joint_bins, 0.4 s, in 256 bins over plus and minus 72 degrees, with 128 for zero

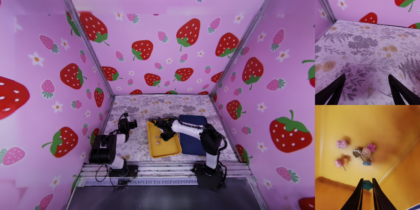R joints 54 111 82 -61 0 17, 219 -19 60, 2 1 -100, 58 -82 0, 20. L joints 0 89 24 34 -1 -4, 383 305 64, 86 1 -51, 5 -100 7, 93. Camera -105 60 889, 63 0 -78, -1 -100 0

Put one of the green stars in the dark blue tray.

107 117 127 118 127 108 47 128 128 128 128 128 128 255
